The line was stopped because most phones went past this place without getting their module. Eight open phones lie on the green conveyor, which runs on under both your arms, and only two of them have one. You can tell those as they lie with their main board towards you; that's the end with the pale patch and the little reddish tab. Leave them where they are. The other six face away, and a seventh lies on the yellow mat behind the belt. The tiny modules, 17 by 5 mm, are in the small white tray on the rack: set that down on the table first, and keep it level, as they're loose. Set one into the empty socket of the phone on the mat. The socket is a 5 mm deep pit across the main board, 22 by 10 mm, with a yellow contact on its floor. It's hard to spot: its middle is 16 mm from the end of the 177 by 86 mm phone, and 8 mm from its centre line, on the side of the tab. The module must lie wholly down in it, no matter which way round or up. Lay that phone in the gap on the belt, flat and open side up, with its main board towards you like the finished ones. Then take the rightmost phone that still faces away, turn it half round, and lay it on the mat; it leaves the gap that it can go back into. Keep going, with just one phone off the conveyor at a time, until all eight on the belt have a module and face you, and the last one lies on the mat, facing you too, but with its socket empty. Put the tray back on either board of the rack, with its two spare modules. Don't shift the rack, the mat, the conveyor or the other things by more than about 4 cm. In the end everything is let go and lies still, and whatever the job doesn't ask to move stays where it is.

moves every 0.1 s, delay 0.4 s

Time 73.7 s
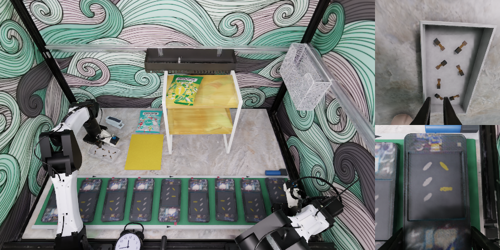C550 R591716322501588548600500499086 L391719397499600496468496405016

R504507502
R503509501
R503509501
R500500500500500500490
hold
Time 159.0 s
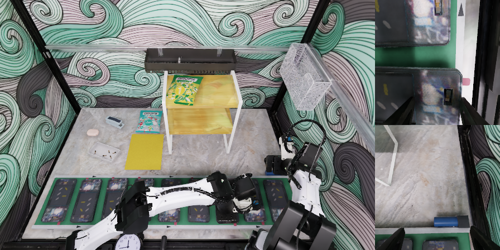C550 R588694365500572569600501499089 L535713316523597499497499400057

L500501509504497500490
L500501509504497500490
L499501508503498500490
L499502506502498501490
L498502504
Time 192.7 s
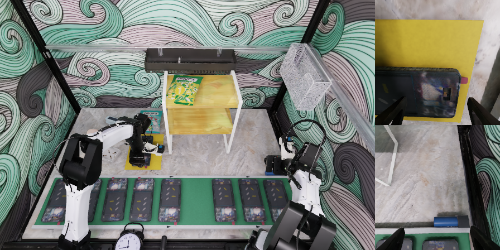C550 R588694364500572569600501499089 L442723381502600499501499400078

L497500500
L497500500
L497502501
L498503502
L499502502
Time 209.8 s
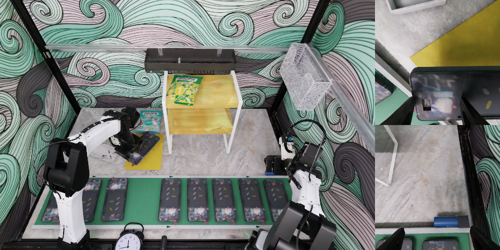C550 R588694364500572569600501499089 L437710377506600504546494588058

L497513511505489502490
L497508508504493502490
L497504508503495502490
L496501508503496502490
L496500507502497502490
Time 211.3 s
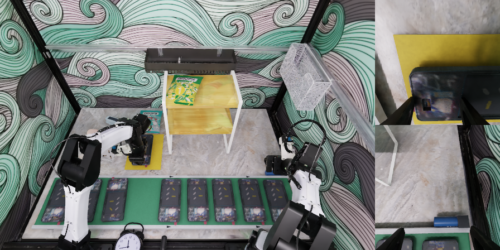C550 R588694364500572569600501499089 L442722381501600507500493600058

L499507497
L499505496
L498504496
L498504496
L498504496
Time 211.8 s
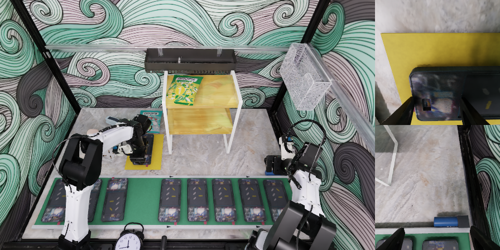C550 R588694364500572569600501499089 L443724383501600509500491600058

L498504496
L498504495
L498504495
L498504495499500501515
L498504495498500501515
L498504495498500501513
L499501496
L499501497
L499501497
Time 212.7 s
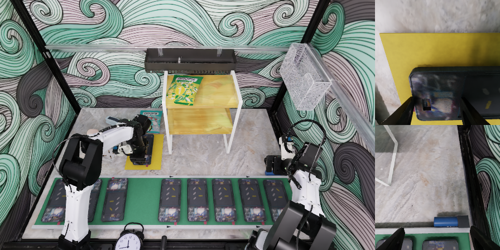C550 R588694364500572569600501499089 L442725383501600509499491600064

L499493497
L499486497
L499476497
L499466499500501500500
L489465505501510499493
L479467508501518499493
L457472513501535499480
L442476518500550498483
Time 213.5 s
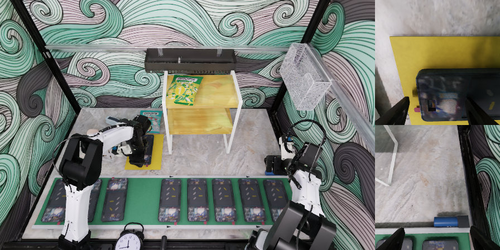C550 R588694364500572569600501499089 L442724381500600506499494600071

L433479521500562498474
L432481523500570498483
L439488520499571499478
L446497516497569500486
L464505509497555500489
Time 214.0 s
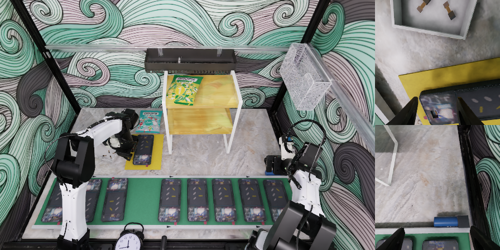C550 R588694364500572569600501499089 L426719385500600503527497596045

L478508506498542499500
L492508503500527499500
L499509505501517499500
L502505506502510499500
L502505505502506499500
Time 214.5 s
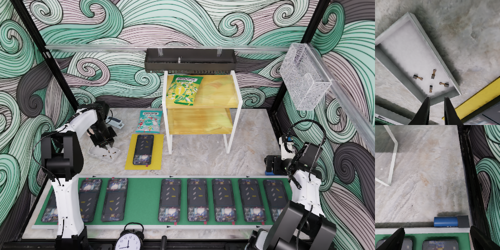C550 R588694364500572569600501499089 L401717391502600500582498557018

L502503505502504499500
L502502505502503499500
L502501505502503499500
L502501505502503499500
L502501504
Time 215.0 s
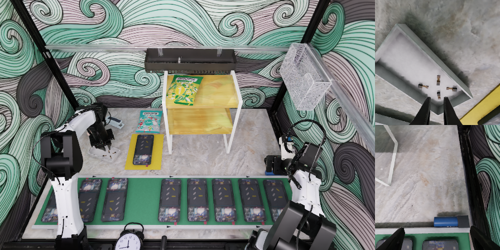C550 R588694364500572569600501499089 L400719391502600498590499543017

L502501503
L502501502
hold
hold
hold
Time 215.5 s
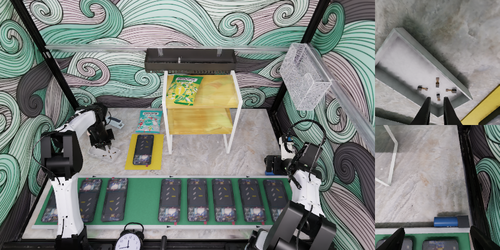C550 R588694364500572569600501499089 L400719392502600500591498541017

hold
hold
L499504501
L498509502500501500500
L498514501
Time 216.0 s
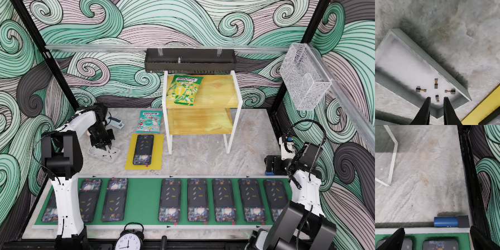C550 R588694364500572569600501499089 L400720392503600500591497541017

L499518500
L500514499
L500508500
L499503500
hold
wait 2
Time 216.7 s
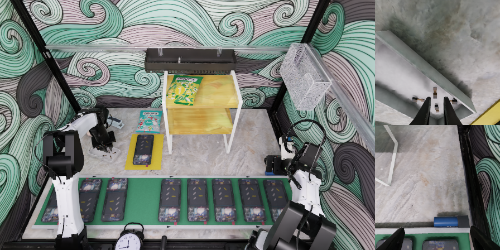C550 R588694364500572569600501499089 L400724392503600499592497540017

hold
hold
L500500500
L500502501
L500503501
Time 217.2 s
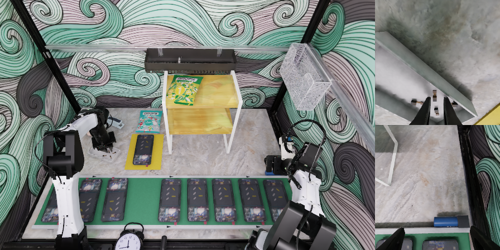C550 R588694364500572569600501499089 L400725392503600500592497539017

L500503500
L500503500
L500502500
hold
hold
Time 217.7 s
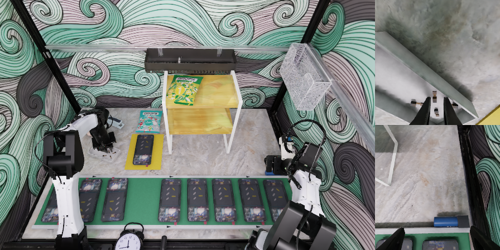C550 R588694364500572569600501499089 L400726392503600500592497539017

hold
L499501500500500500495
L499501500500500500495
L500501500500500500495
L500501499499500500495
L500501499499500500495
L500501499499500500495
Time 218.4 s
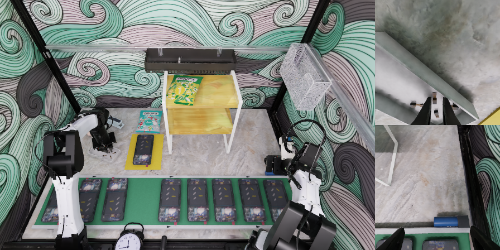C550 R588694364500572569600501499089 L400726393503600500592497539015

L500501499499500500495
hold
hold
hold
L500501499499500500508
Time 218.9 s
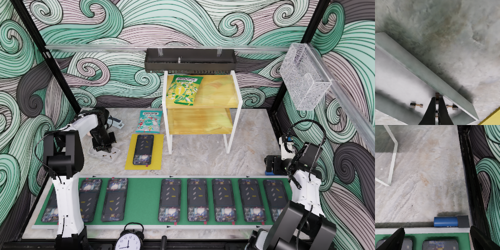C550 R588694364500572569600501499089 L400726393503600500592497539004

hold
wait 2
L500493499
L500486499
L500473499
L500461502502501500500
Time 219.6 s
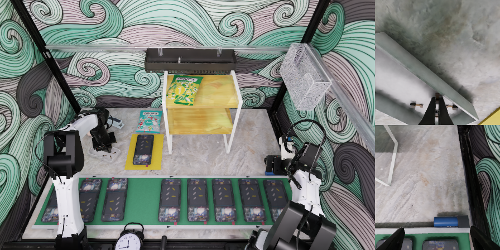C550 R588694364500572569600501499089 L400726393503600500592497539004

L507460501503509500500
L513463497504518500500
L526469491505535500500
L538470490507549500500
L546472489509560499500
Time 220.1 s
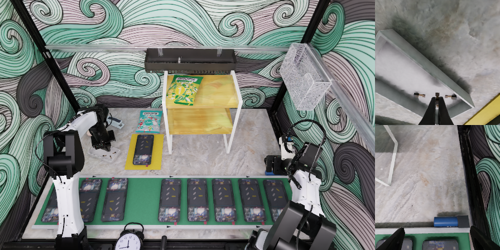C550 R588694364500572569600501499089 L400721392503600497592498539004

L548476493511565498500
L546480495511568496500
L546481496511569495500
L547481496511570494500
L549481495511570493500
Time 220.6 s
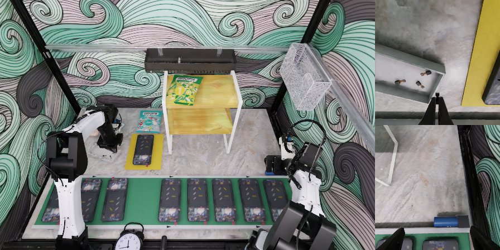C550 R588694364500572569600501499089 L411718387503600494600497499004

L548483495510568492500
L547487495509565491500
L536494497508552492500
L527502499507539493500
L516506502506524494500
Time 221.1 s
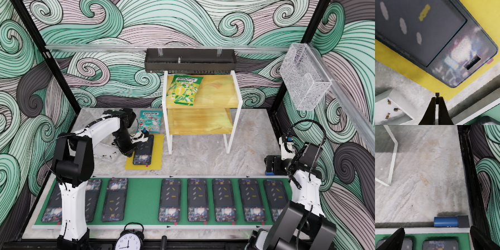C550 R588694364500572569600501499089 L431718381504600493558492419004

L509507505506513495500
L506503506505506496500
L505500506504503496500
L505497506504502496500
L504497505503501496500
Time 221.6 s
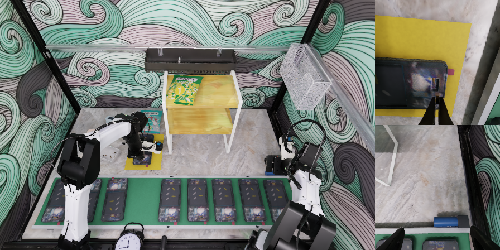C550 R588694364500572569600501499089 L442720378506600493506493400004

L504497504503500497500
L504497503502500497500
L503497502502500497500
L502496502
L501496502
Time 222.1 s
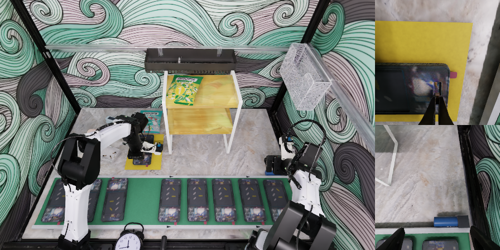C550 R588694364500572569600501499089 L443721379507600495502495400004

L500494502
L500494502
L499494502
L500494501
L500495501
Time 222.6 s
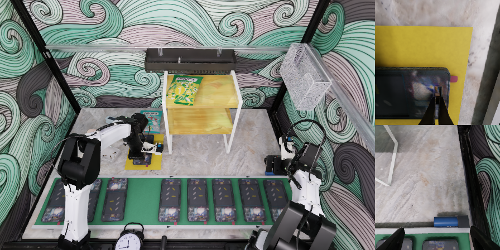C550 R588694364500572569600501499089 L444722379509599495501495400004

L500495501
L500497501
hold
hold
hold
L500503499
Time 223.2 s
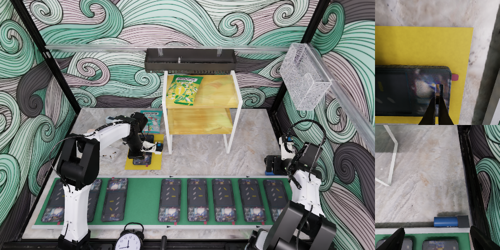C550 R588694364500572569600501499089 L443721380510599497502496400004

L499505499
L499508498
L499509498
L500508499
L500506500
L500504501
L500504500
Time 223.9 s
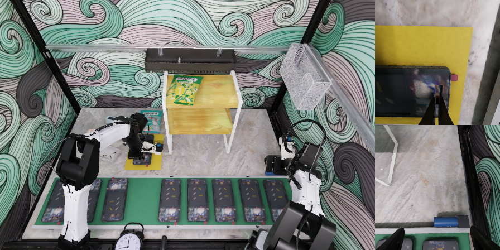C550 R588694364500572569600501499089 L443721380510599496502496400004

L500503500
L500503500
L500503499
L500502499
L500502499
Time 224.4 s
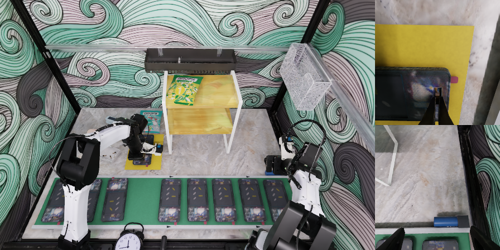C550 R588694364500572569600501499089 L443723379510599497502496400004

hold
hold
L500501500500500501514
L500501500500500501513
L500501500500500501508
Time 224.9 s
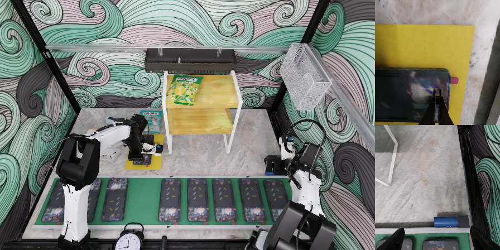C550 R588694364500572569600501499089 L443723379510599497501497400004

hold
hold
hold
L499498500500500501506
L499494500500500501506
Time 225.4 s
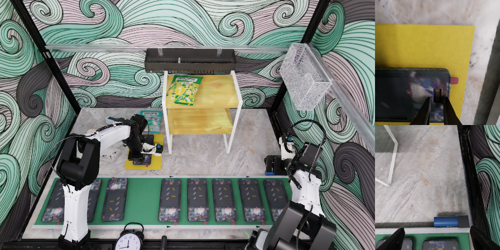C550 R588694364500572569600501499089 L443723379510599497502497400016

L499495500
L500492501500500500510
L500489502500500500510
L500487503501500500506
L500488505502500499524
L499490506503500498524
L500490507503500498513
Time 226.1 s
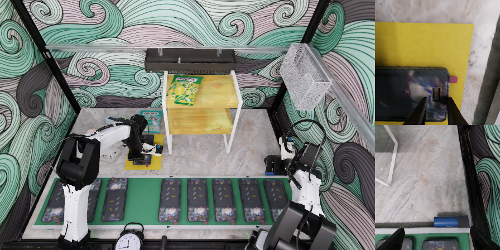C550 R588694364500572569600501499089 L443723379510599496502496400026

L499491509504500497523
L499491512505500497522
L499491512505500497512
L500494510504501497500
L501497508503501497500
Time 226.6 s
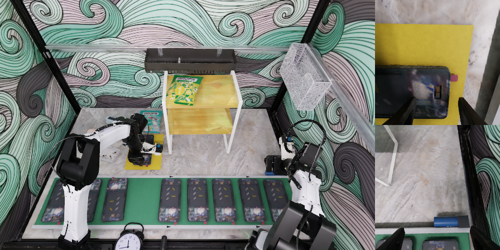C550 R588694364500572569600501499089 L443722379510599496502496400059

L501498507503501497500
L501502505502501497500
L501505504
L500504502
L500503501
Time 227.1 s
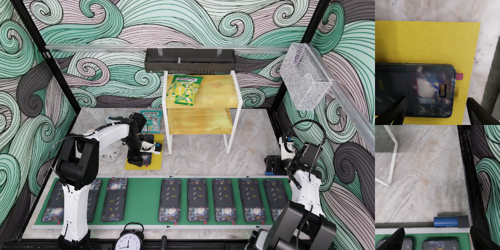C550 R588694364500572569600501499089 L442722381510599499502498400076

L500503500
L500503499
L500503499
L500502499
L501504500
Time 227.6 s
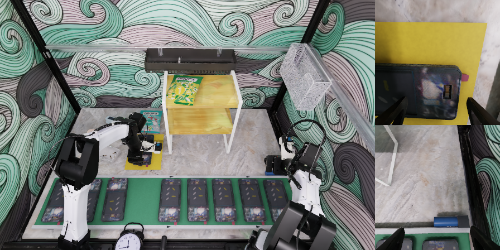C550 R588694364500572569600501499089 L442722382511599501501501400076

L501507499
L501507499
L500509499
L501510500
L500510500
